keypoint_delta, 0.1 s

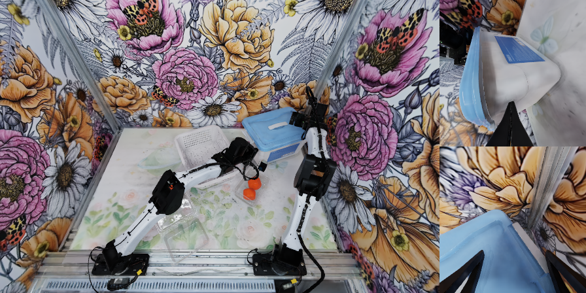R 436 666 756, 12 51 85, 98 9 -19, 94. L 186 730 594, 71 36 60, -28 93 -23, 0. Camera 867, 1 76 64, 100 -1 0

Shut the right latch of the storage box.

R492505495495510492495515493 L499498501502498498502498498
